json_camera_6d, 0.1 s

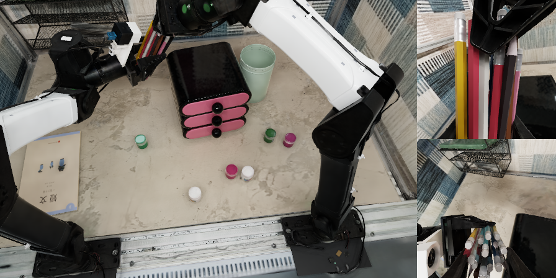R -89 -241 571, -62 -8 78, 77 -25 58, 44. L -124 -212 638, 84 -46 29, 51 85 -13, 45. Camera 714, 0 -51 -86
{"right": {"position": [-0.089, -0.241, 0.571], "rotation": [-0.148, -0.964, -0.222, 0.772, -0.253, 0.583], "gripper": 0.044}, "left": {"position": [-0.124, -0.212, 0.638], "rotation": [0.189, -0.262, -0.946, 0.513, 0.848, -0.133], "gripper": 0.045}}

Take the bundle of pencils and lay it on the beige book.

{"right": {"position": [-0.089, -0.240, 0.573], "rotation": [-0.148, -0.964, -0.222, 0.772, -0.253, 0.583], "gripper": 0.070}, "left": {"position": [-0.124, -0.213, 0.638], "rotation": [0.189, -0.262, -0.946, 0.513, 0.848, -0.133], "gripper": 0.000}}
